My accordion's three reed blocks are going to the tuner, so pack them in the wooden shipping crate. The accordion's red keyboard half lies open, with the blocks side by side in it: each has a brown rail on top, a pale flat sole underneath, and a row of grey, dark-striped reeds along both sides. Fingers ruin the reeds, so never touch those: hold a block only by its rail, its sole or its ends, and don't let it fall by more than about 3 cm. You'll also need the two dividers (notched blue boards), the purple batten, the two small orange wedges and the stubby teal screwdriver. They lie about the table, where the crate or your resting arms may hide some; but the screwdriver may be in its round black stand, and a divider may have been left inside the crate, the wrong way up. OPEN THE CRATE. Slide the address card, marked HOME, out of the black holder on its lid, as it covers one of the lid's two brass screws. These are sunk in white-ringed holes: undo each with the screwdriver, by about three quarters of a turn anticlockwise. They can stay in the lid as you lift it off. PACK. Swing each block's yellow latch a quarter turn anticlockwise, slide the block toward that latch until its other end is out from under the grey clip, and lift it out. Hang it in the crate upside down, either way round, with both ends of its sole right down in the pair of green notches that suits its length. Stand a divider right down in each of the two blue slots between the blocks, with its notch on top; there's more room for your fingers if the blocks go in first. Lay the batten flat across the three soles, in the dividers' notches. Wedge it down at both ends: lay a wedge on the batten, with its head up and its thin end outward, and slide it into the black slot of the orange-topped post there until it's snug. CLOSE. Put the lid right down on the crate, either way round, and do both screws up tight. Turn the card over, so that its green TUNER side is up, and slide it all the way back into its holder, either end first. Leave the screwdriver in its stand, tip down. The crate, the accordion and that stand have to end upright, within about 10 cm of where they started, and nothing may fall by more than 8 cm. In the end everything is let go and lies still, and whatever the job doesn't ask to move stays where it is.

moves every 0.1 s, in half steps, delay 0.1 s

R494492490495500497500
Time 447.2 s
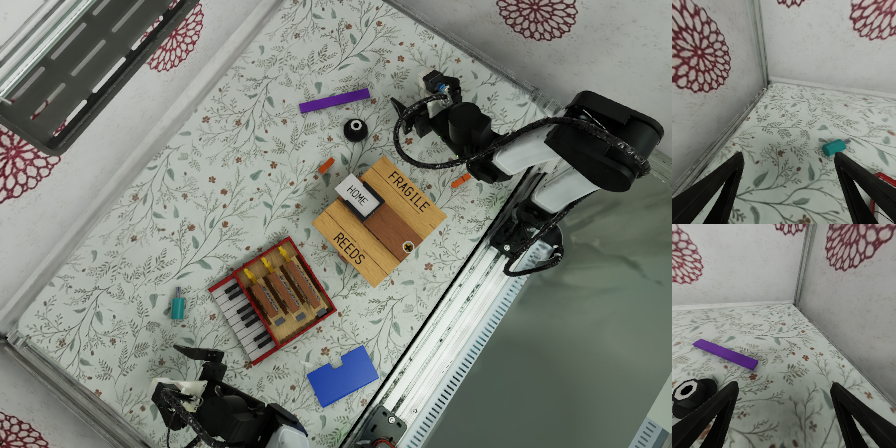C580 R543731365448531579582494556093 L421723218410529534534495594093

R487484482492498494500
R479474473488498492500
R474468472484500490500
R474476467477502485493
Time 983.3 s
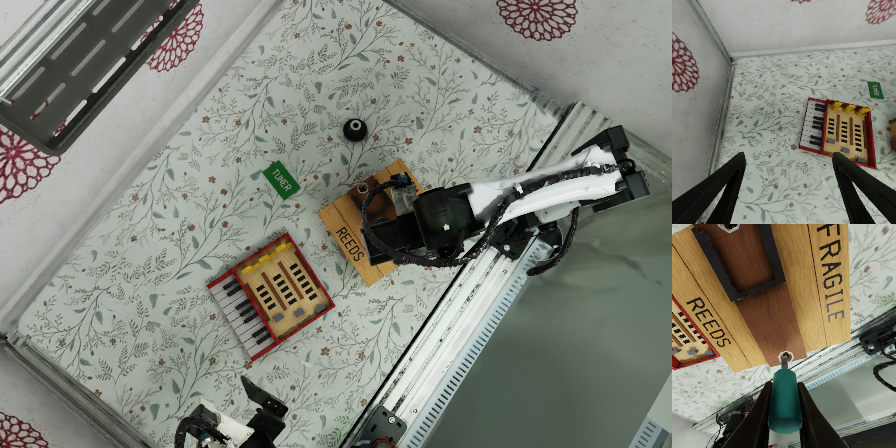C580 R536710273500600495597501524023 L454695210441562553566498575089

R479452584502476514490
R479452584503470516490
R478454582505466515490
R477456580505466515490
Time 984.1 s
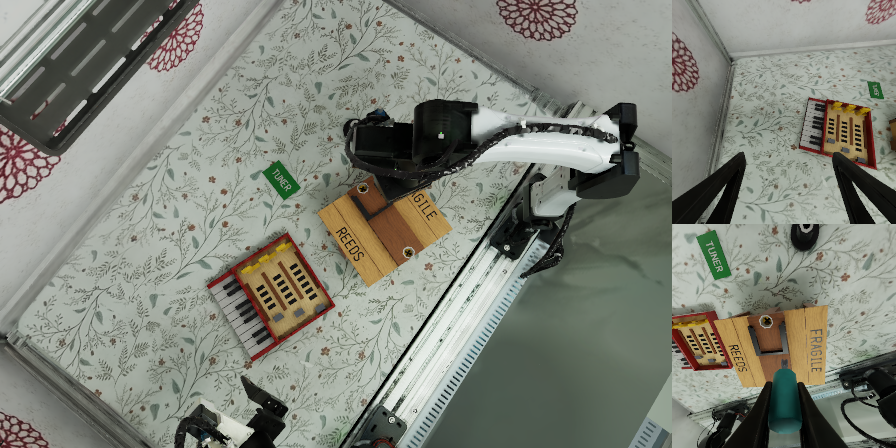C580 R529703301492600495590509542023 L454695210441562553566498575089

R469490584508464506490
R468492583508464506490
R465502582508466506490
R466514580507466505490
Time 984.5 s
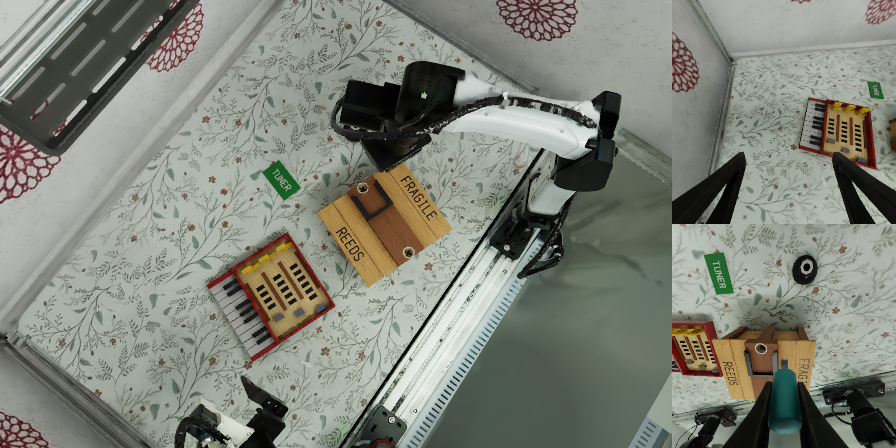C580 R526704314493600496584508554023 L454695210441562553566498575089

R467520578505468503490
R463526577505468503490
R462532575505470506490
R463536571505472506490
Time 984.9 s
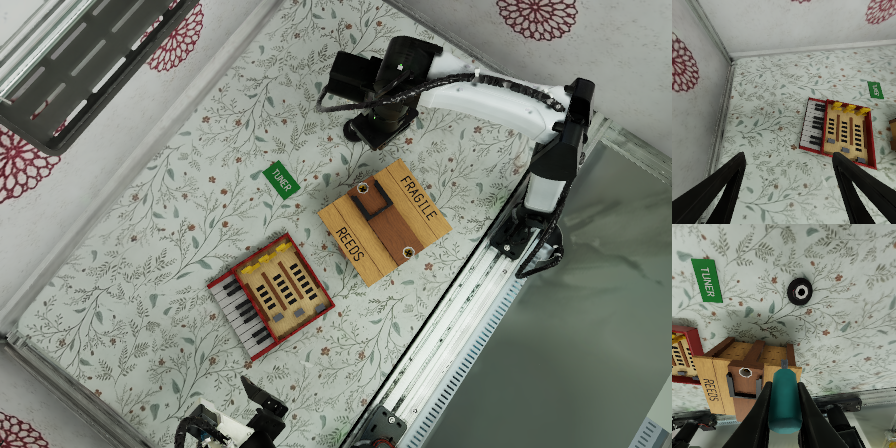C580 R523710327497600496577505564023 L454695210441562553566498575089

R464540568504474505490
R462546567504474505490
R464544562504476505490
R471526546505482506490
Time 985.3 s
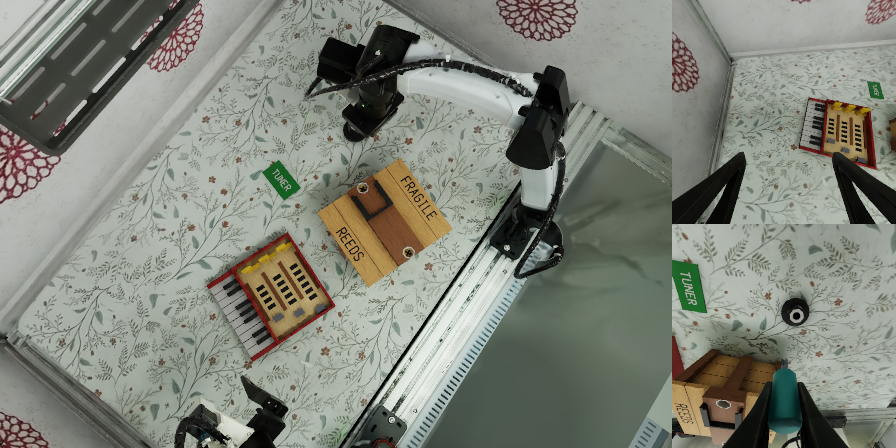C580 R520720336501600494570503572023 L454695210441562553566498575089

R473518542504484507490
R473512536504486507490
R474516538504488507490
R478518532504490505490
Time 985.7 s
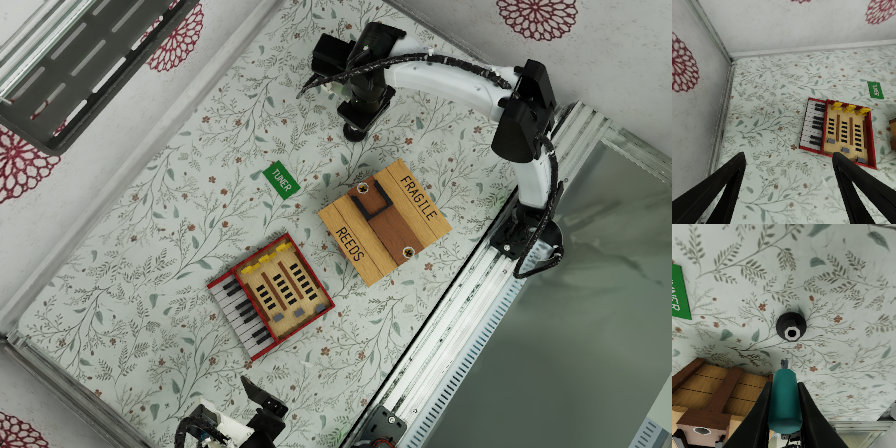C580 R518726342502600494565503576023 L454695210441562553566498575089

R481512527504492505490
R481504524504494507490
R483496523504496507490
R484498521504496507490
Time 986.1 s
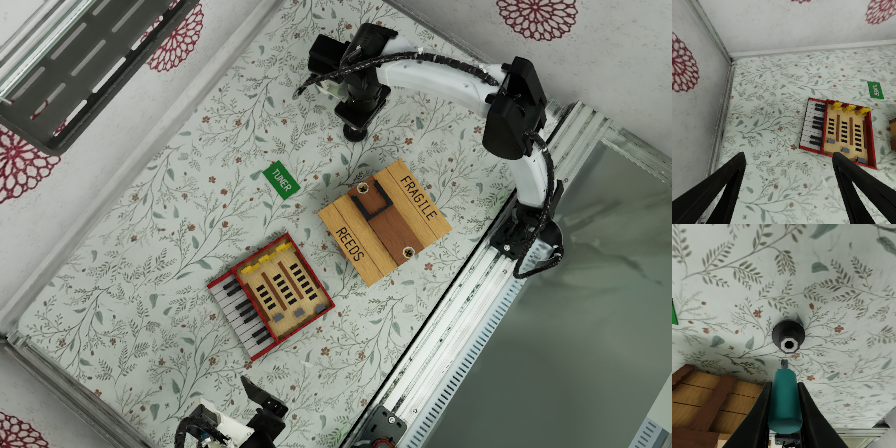C580 R517730344504600494562502578023 L454695210441562553566498575089

R484502519502498506490
R485506516502498506490
R487508516502498506490
R489502515502498506490
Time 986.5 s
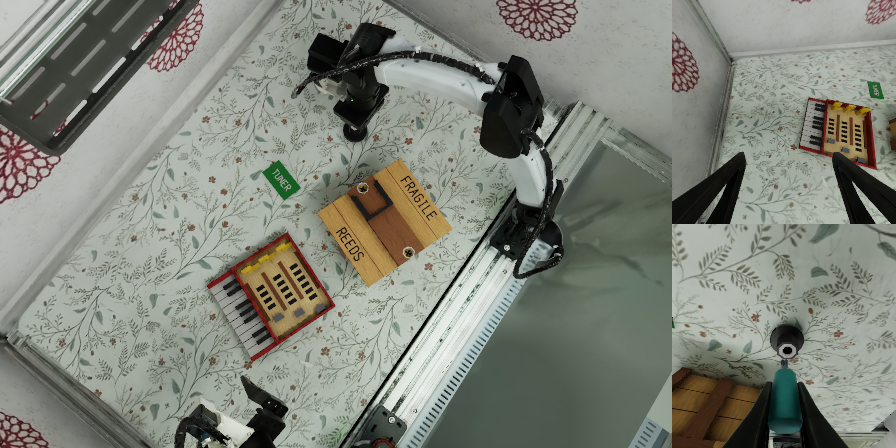C580 R516732345504600494562502579023 L454695210441562553566498575089

R492500512502498506490
R494500508
R495500507
R495498507
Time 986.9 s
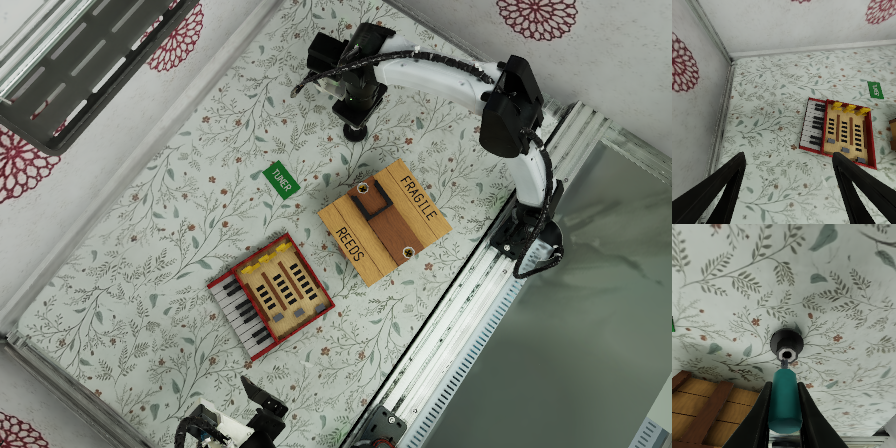C580 R516732346502600495561503579023 L454695210441562553566498575089

R495498507
R497498505
R498498504
R498498504
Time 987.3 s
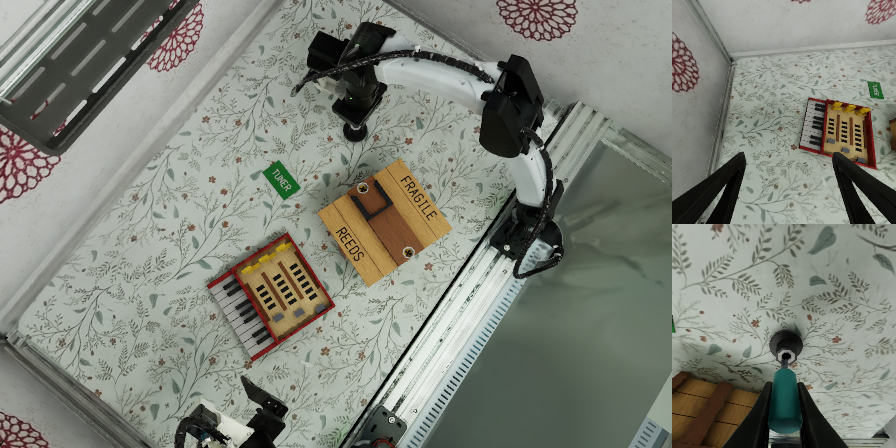C580 R515732347501600495561503579023 L454695210441562553566498575089

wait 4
R498502501
R498504504
R497506503
R498510501
R498512501
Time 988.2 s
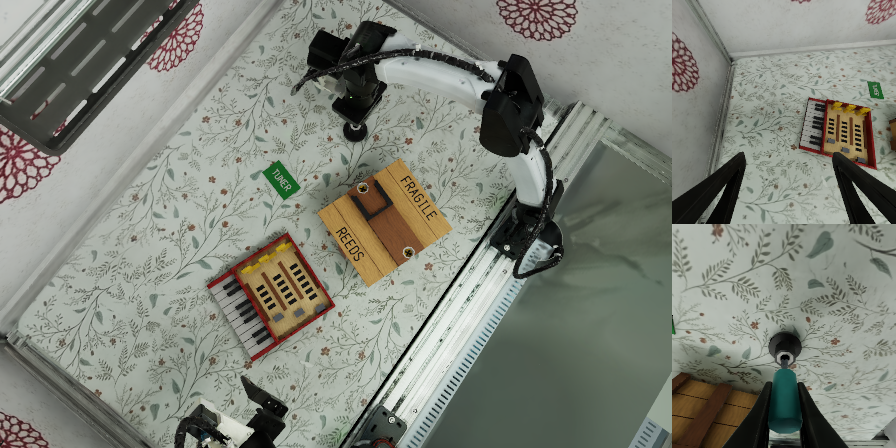C580 R515732347501600496561503579023 L454695210441562553566498575089

R500514500
R503516500
R504516499
R504516499
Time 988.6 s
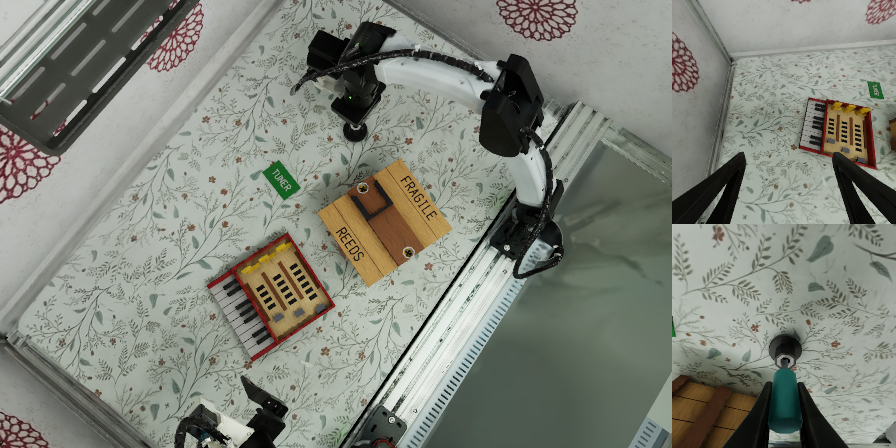C580 R515733348500600496561503579023 L454695210441562553566498575089

R503516497
R503514497
R503512497
R503510497
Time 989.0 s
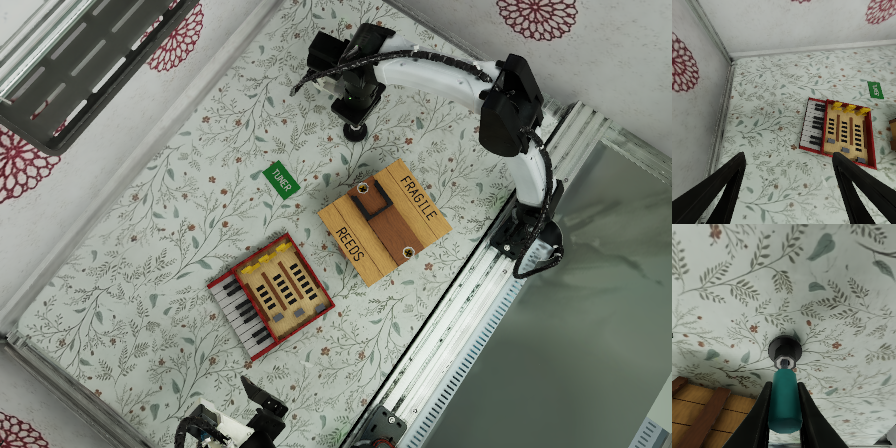C580 R515734348500600496561503579023 L454695210441562553566498575089

R503510497
R503510497
R503510497
R505510496
R505510496
R505510496
R507510496
R507510496
R507510496
R507510496
R507504496
R507498496
R506490498
R503484497
R503478497
R503472497
R502472499
R500474500
R500482500
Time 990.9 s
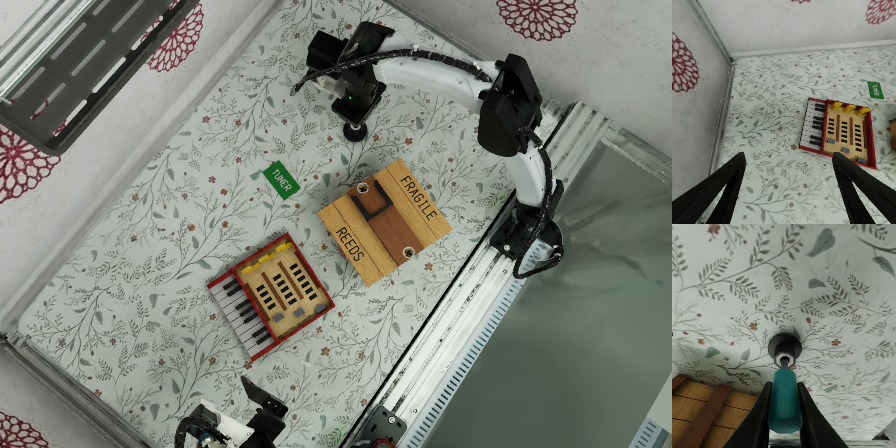C580 R515733347502600495561503579023 L454695210441562553566498575089

R498486501
R498488501
R498492501
R498492501
R498492501
R498492501
R498492501
R498492501
R498492501
R500492500
R498492501
R498492501
R500492500
R498492501
R500492500
R500492500
R498494501
R498496501
R498498501
R500500500
R500504500
R500506500
R500508500
R500510500
R500512500
R502514499
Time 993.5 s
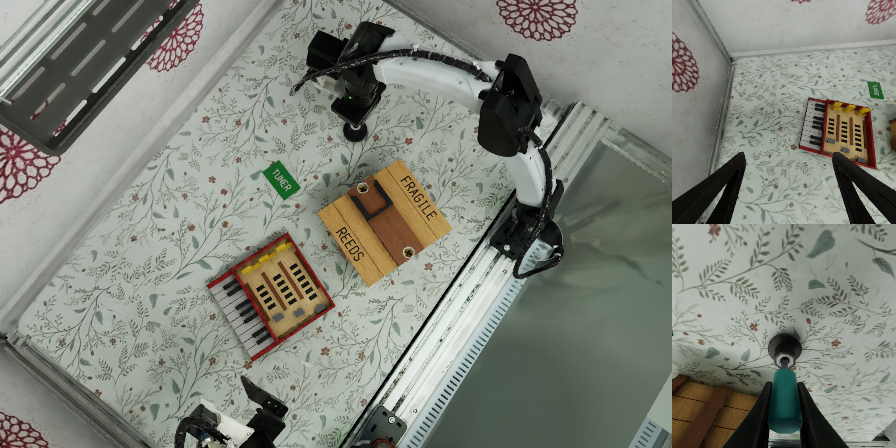C580 R515733348501600495561503579024 L454695210441562553566498575089

R502514499
R502512499
R502510499
R502508499
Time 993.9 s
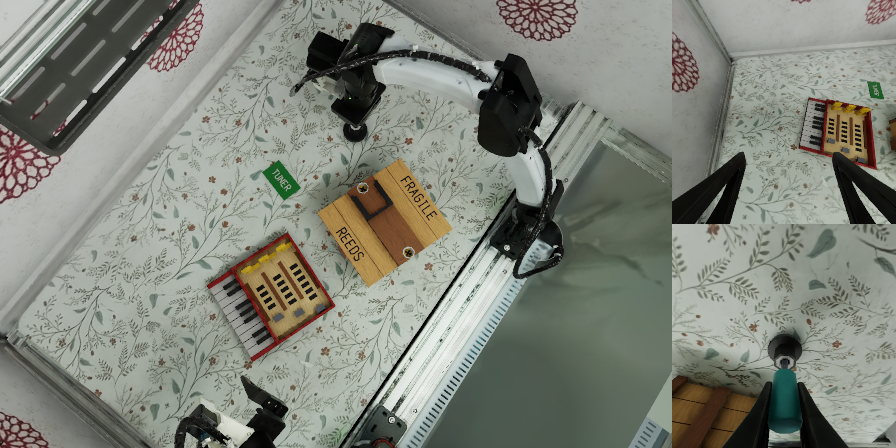C580 R515734348501600496561503579024 L454695210441562553566498575089

R502508499
R502506499
hold
hold
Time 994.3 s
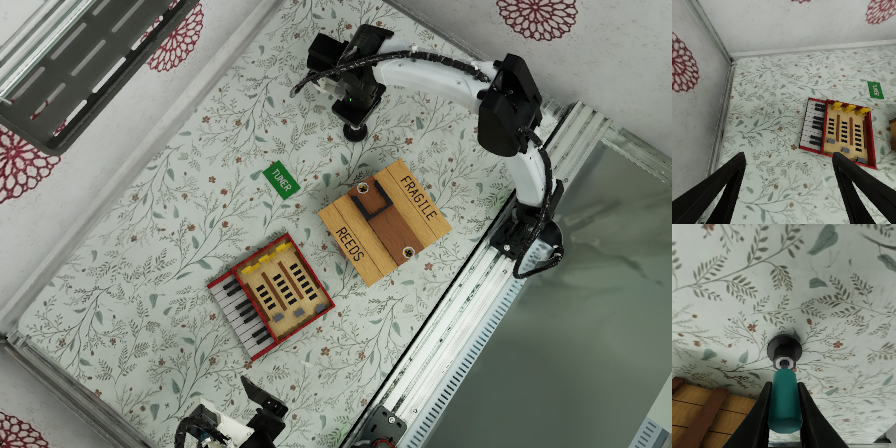C580 R515735348502600495561503579024 L454695210441562553566498575089

hold
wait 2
R500506500
R500516500
R500522500
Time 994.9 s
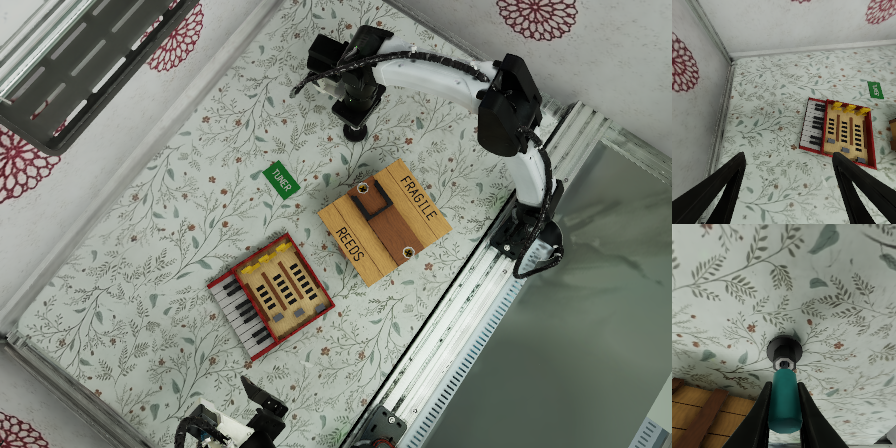C580 R515736347502600495561503579024 L454695210441562553566498575089

R498522501
R496514501
R496506501
R496502501501500502517
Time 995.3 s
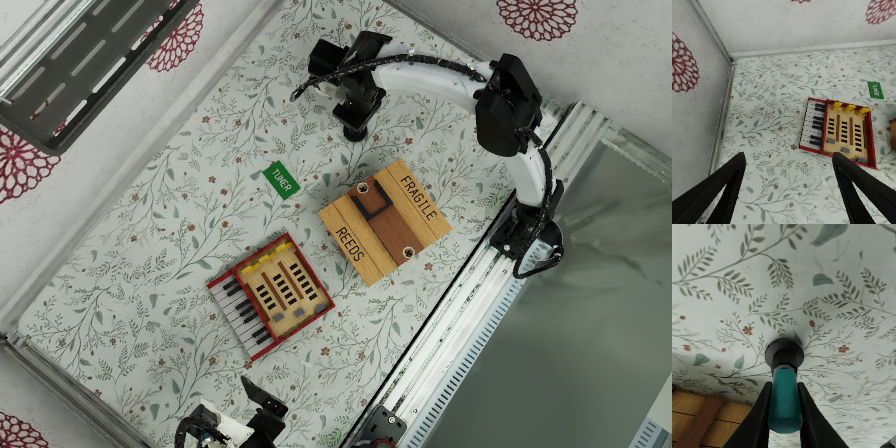C580 R516739347502600495561503579024 L454695210441562553566498575089

R498502501500500500517
R500502500500500500512
hold
hold
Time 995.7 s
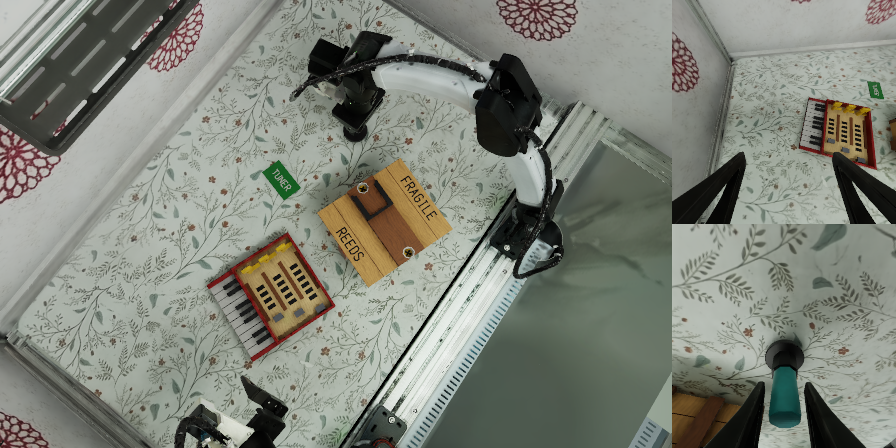C580 R515739348501600496561503579039 L454695210441562553566498575089

hold
R502482499
R502464499
R496436495
R490412495501502502500
R466422482508506506508
R453448464511510509508
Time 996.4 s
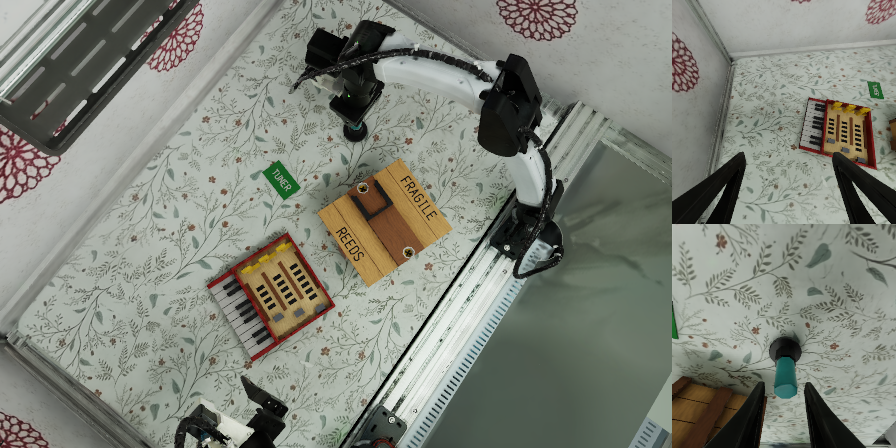C580 R513730349498600497561503579041 L454695210441562553566498575089

R440468451512514511500
R426482450515516514507
R414486461518520521507
R410498469521522521500
